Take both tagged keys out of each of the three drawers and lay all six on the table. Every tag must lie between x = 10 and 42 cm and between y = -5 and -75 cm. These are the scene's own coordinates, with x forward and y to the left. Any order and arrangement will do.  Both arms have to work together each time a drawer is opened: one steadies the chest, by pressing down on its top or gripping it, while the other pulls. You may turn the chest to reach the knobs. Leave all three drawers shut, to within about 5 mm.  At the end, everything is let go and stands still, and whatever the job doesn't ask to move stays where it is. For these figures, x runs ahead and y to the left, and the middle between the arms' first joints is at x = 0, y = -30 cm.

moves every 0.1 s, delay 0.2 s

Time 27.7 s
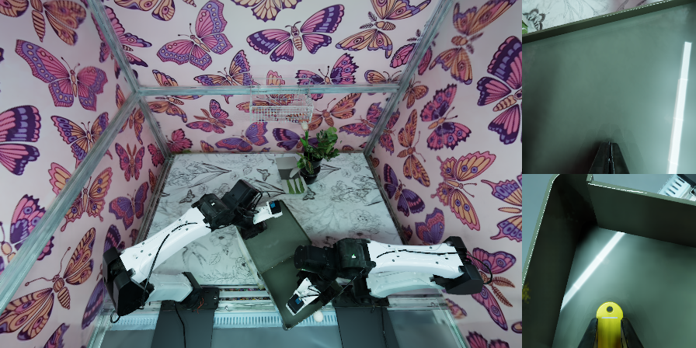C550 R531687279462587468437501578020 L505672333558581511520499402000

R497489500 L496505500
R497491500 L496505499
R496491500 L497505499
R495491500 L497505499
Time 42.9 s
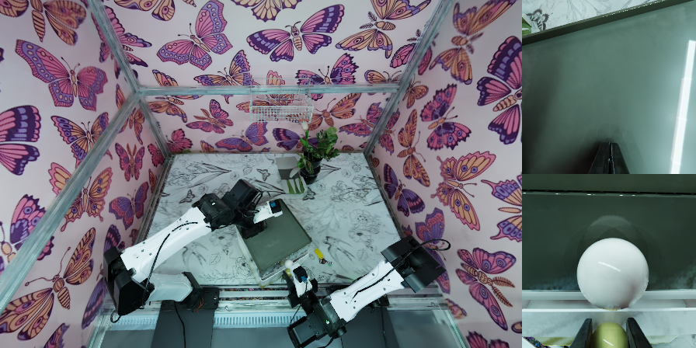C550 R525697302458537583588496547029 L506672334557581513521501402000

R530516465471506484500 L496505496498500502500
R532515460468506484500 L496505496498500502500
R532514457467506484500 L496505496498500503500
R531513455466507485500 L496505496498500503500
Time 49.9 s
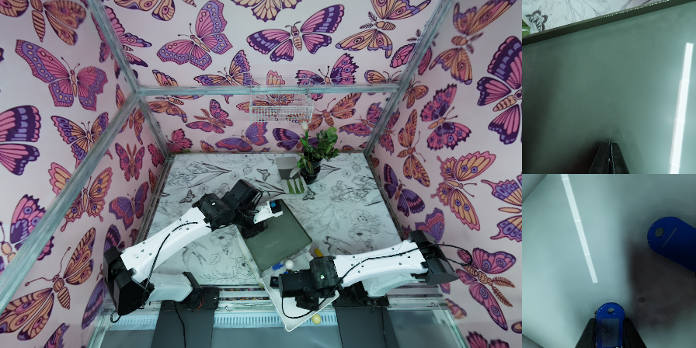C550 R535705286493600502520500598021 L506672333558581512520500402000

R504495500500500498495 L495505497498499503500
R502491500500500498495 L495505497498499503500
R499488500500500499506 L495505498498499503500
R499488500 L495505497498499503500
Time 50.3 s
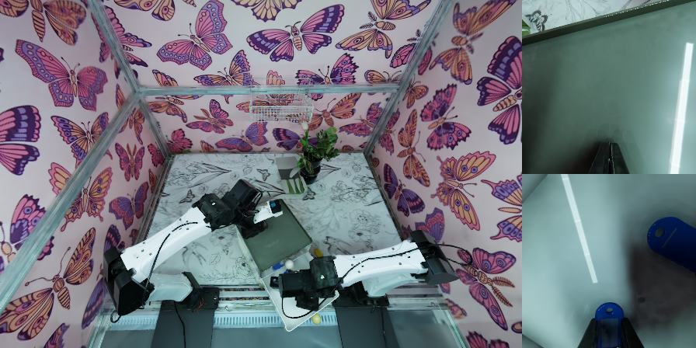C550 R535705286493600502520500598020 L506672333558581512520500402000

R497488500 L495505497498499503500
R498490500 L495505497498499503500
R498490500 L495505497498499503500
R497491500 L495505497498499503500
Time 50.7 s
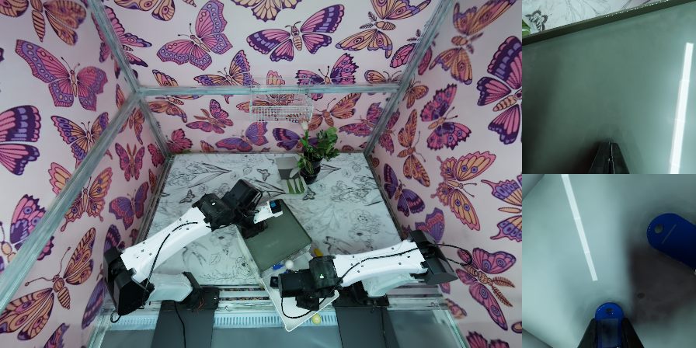C550 R535705286495600502520500598020 L506672333558581512521500402000

R497491500 L495505497498499503500
R497492500 L495505498498499503500
R499495500 L495505498498499503500
R500498500 L495505497498499503500
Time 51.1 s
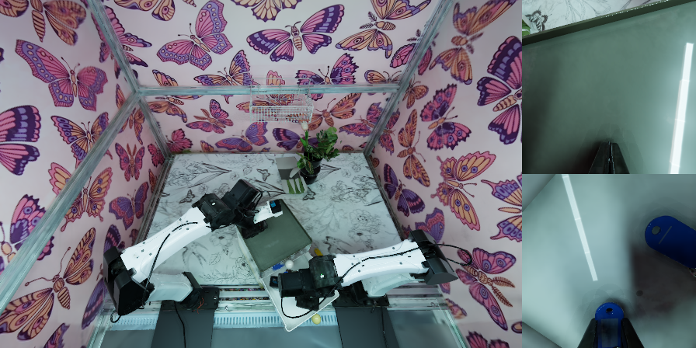C550 R535703286494600502520500598020 L506672333558581512521500402000

L495505497498499503500
L495505497498499503500
L495505497498499503500
L495505497498499503500
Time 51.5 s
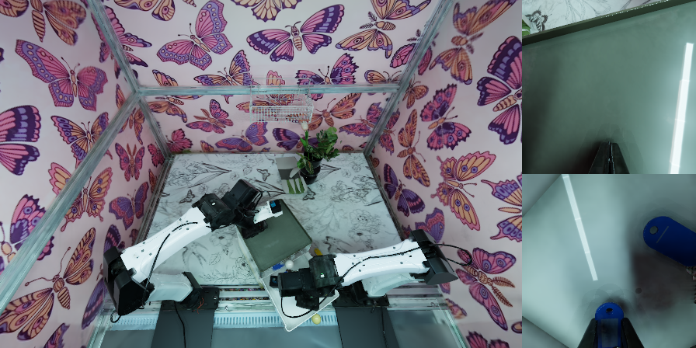C550 R535702286494600502520500598020 L506672333558581512521500402000

R508483500500502497500 L495505497498499503500
R517466500501504493500 L495505497498499503500
R518444498501505494500 L495505497498499503500
R520434496502506496500 L495505498498499503500
R532447511504504499500 L495505497498499503500
R544465529506502501500 L495505497498499503500
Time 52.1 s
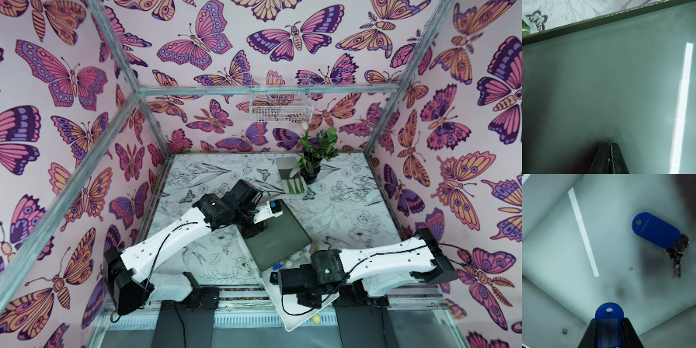C550 R535687285494600502523500597020 L506672333558581512521500402000

R556487547508501501500 L495505497498499503500
R556497554510499502500 L495504498498499503500
R552505550509497500500 L495505497498499503500
R545506546509494500500 L495505497498499503500
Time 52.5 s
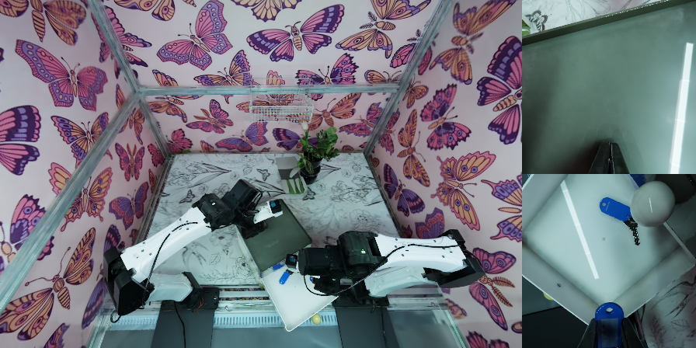C550 R550677298485599507531497595020 L506672333558581512521500402000

R536506540508493501500 L495505497498499503500
R531506536507491501500 L495504497498499503500
R525508536506492502500 L495504497498499503500
R520511538507493503500 L495505497498499503500
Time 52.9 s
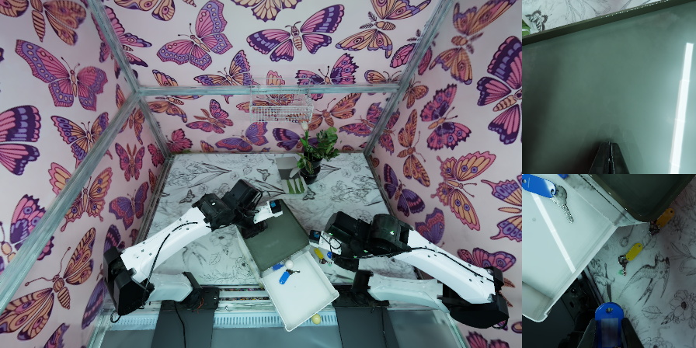C550 R563677311484597517538490592020 L506672333558581512521500402000

R514530542504494502500 L495504498498499503500
R509546546502496500500 L495505498498499503500
R505560545498497499500 L495504497498499503500
R502566545497498498500 L495505497498499503500
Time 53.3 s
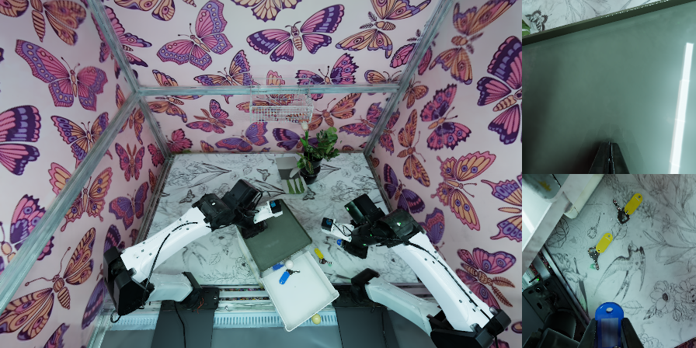C550 R573684322487597519543488589020 L506672333558581512521500402000

R501563541498499498500 L495504497498499503500
R502558538499500499500 L495505497498499503500
R502550533500501499500 L495505497498499503500
R503546528500501499500 L495505497498499503500
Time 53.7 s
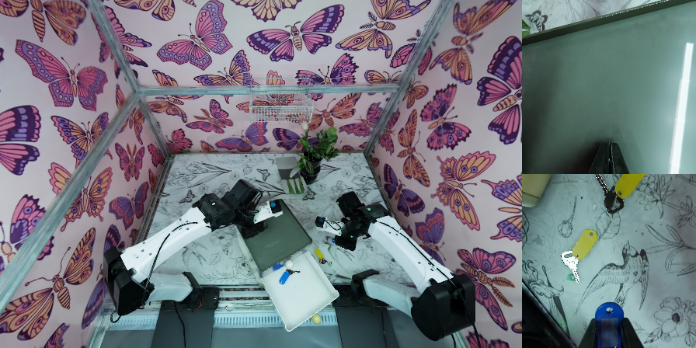C550 R575705331492599507544497590020 L506672333558581512521500402000

R502541518501500499500 L495505497498499503500
R502537509501500499500 L495505497498499503500
R502528503501500499500 L495505498498499503500
R502522500500500499500 L495505498498499503500
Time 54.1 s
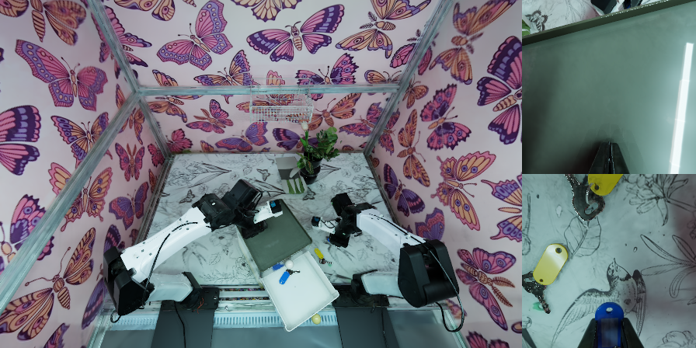C550 R576718336493600503545500589020 L506672333558581512521500402000

R503514499500500499516 L495505497498499503500
R503510497499500499516 L495505497498499503500
R503507496499500499510 L495505497498499503500
R503507496 L495505497498499503500
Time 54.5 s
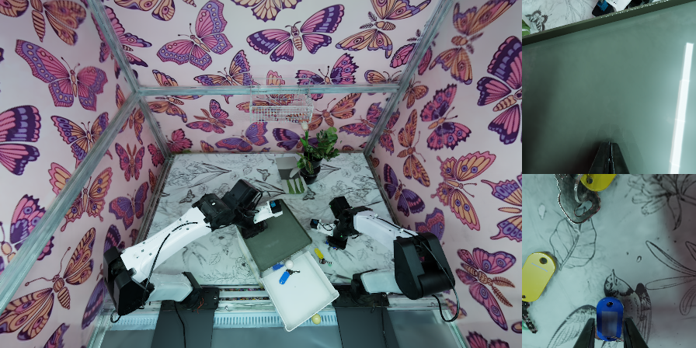C550 R576722337493600504545500589035 L506672333558581512521500402000

R503507495 L495505497498499503500
R503507495 L495504497498499503500
R503507495 L495505497498499503500
R503506496 L495505497498499503500
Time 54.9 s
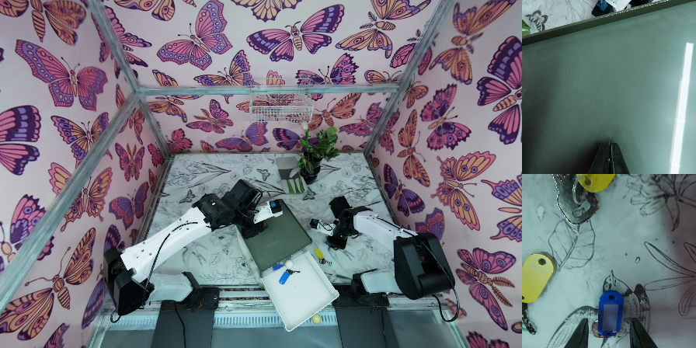C550 R576722336493600504545500589035 L506672333558581512521500402000

R502504498 L495505498498499503500
R501502500 L495505498498499503500
L495505497498499503500
L495505497498499503500
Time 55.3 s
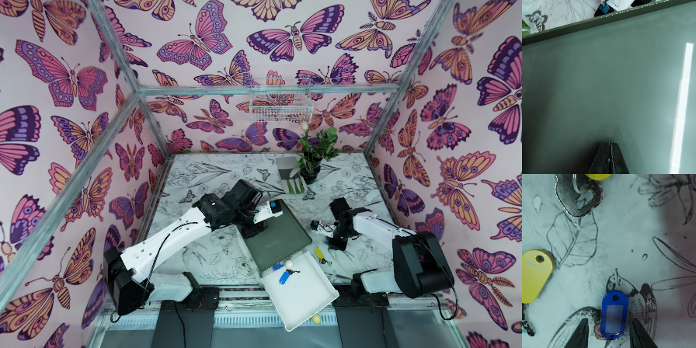C550 R576723336494600503545500589035 L506672333558581512521500402000

L495505497498499503500
L495505497498499503500
L495505497498499503500
R501482489496500500500 L495505497498499503500
R502464479493500499500 L495505497498499503500
R498442474499498501500 L495505497498499503500
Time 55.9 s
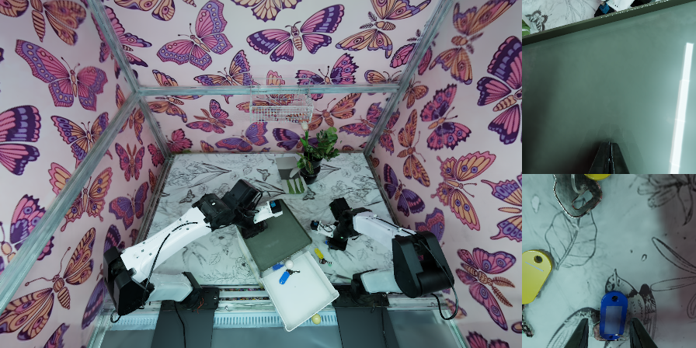C550 R577724335494600502545501589035 L506672333558581512521500402000

R493427472505497502500 L495505498498499503500
R490423467509496503500 L495505497498499503500
R489425465508497503500 L495505497498499503500
R489429468510498503495 L495505497498499503500
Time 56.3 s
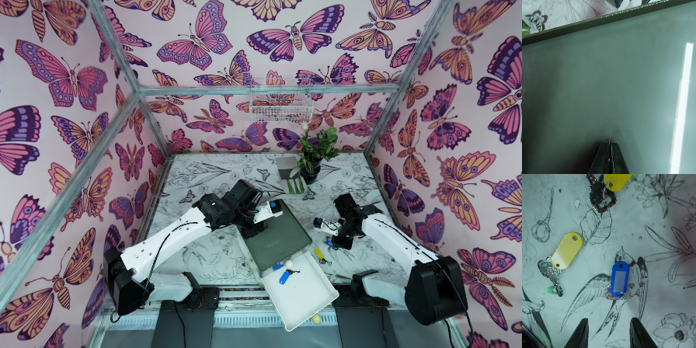C550 R575703331491599511541493591035 L506672333558581512521500402000

R489431472513498503495 L495505498498499503500
R484445476517495503492 L495505497498499503500
R480459480520494503493 L495505497498499503500
R477477483520492502492 L495505497498499503500
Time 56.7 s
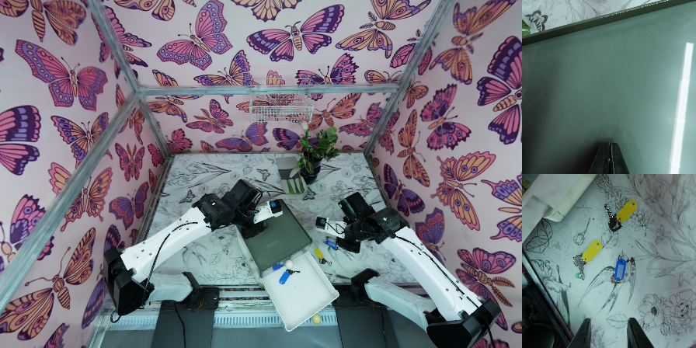C550 R567680323483594529529476593027 L506672333558581512521500402000

R476484488520493503492 L495505497498499503500
R471490493522492504492 L495505497498499503500
R466495494524490506492 L495505497498499503500
R454500490527485509492 L495505498498499503500
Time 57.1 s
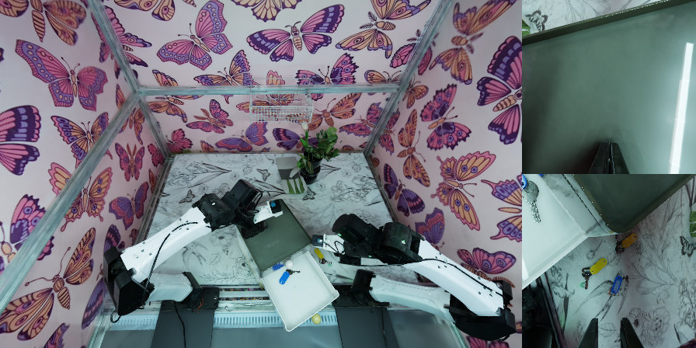C550 R558677314476588540507460591015 L506672333558581512521500402000

R444501486529481512494 L495505497498499503500
R439505485529479513495 L495505497498499503500
R437507485528479514495 L495504497498499503500
R442506488525482515495 L495505498498499503500
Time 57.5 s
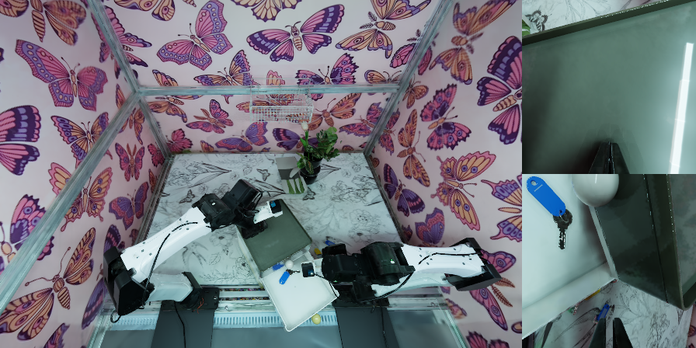C550 R543684307461576551480438576002 L506672333558581512521500402000

R445504489522483515500 L495505498498499503500
R451503491518485515500 L495504497498499503500
R456504492515487514500 L495505497498499503500
R471509498509492510506 L495505497498499503500
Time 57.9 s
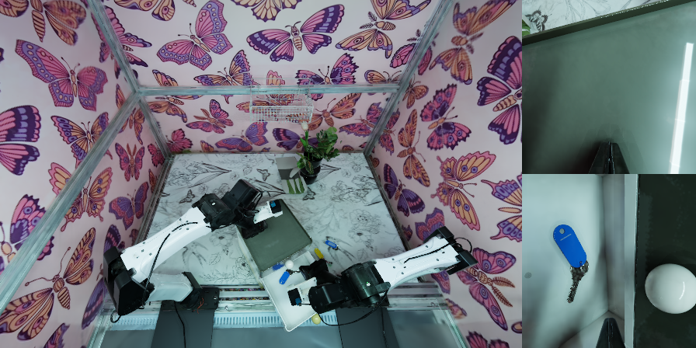C550 R532693304450565557468425558000 L506672333558581512521500402000

R483515504505497507500 L495505497498499503500
R489507504503500507500 L495505497498499503500
R490498503501500507500 L495504497498499503500
R488489499500500508500 L495505497498499503500
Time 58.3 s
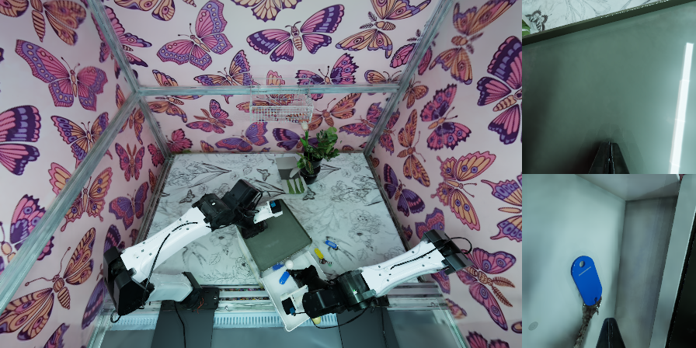C550 R528702305446561558464421549000 L506672333558581512521500402000

R490487500500501508500 L495504497498499503500
R492489500500501507500 L495504497498499503500
R493490500500501506500 L495505497498499503500
R495491500500501505500 L495504498498499503500
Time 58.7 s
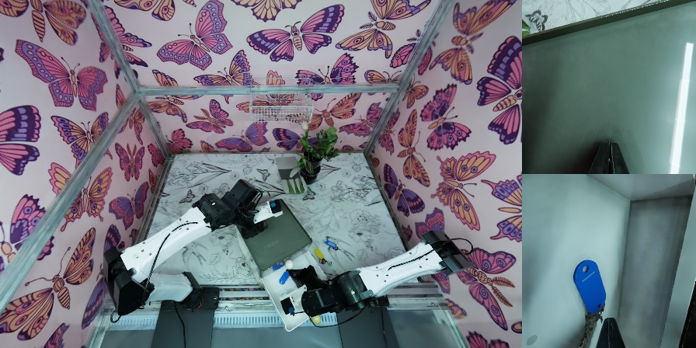C550 R527701305444559558465420549000 L506672333558581512521500402000

R497493500500501504500 L495505498498499503500
R498494500500501503500 L495505497498499503500
R498495500 L495505497498499503500
R499497500 L495505497498499503500
